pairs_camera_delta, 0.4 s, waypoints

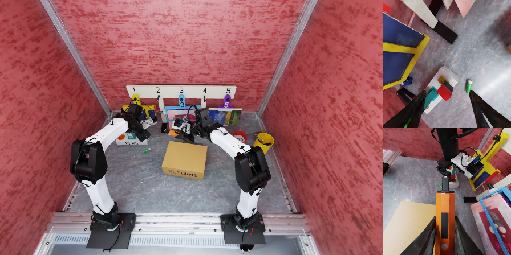R -73 37 843, -84 18 52, 11 -87 47, 28. L -285 28 953, 6 25 96, 59 77 -24, 80. Camera 881, 0 -63 -77

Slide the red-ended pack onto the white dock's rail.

R: rotation rx=-0.1 ry=+0.0 rz=-0.1 grip=-28 | L: position x=+12 y=+25 z=+29 rotation rx=-14.3 ry=+9.6 rz=+31.7 grip=+1
